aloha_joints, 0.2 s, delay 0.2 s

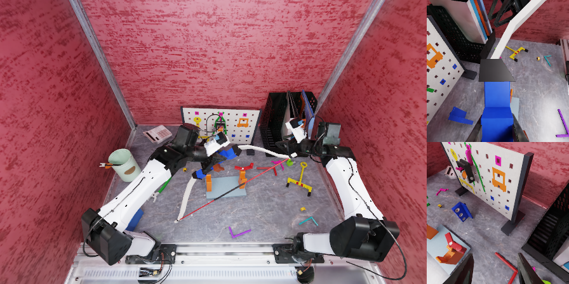R joints -8 79 76 -39 -40 -29, 382 -250 287, 65 56 -52, 64 -77 -1, 48. L joints -32 81 81 -36 33 26, 289 17 308, 29 -82 -50, -95 -30 -7, 28. Camera -111 64 879, 63 -2 -77, -1 -100 2
[-0.553, 1.416, 1.406, -0.623, 0.574, 0.450, 0.29, -0.137, 1.381, 1.324, -0.672, -0.704, -0.499, 0.50]

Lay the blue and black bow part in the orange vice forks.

[-0.506, 1.283, 1.225, -0.277, 0.666, 0.290, 0.00, 0.049, 1.370, 1.124, -0.185, -0.689, -0.285, 0.49]
